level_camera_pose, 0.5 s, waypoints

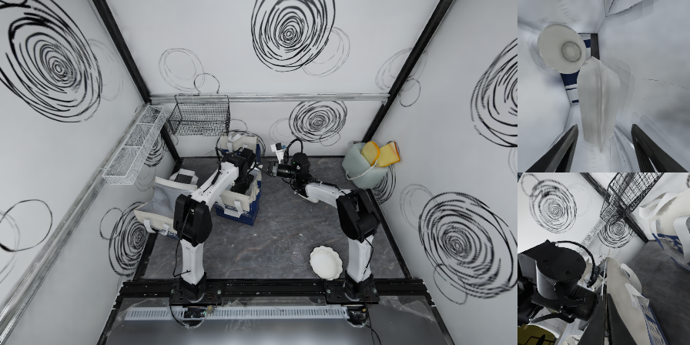R -4 624 559, -98 -2 22, 13 75 64, 2. L -70 738 504, 5 98 17, 35 -18 92, 68. Camera 900, 0 77 64, 100 0 0
R499656390402498522513575564002 L483685376505598517535482592068

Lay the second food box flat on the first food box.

R499656390403498522513575564000 L482692375503600508539491592068
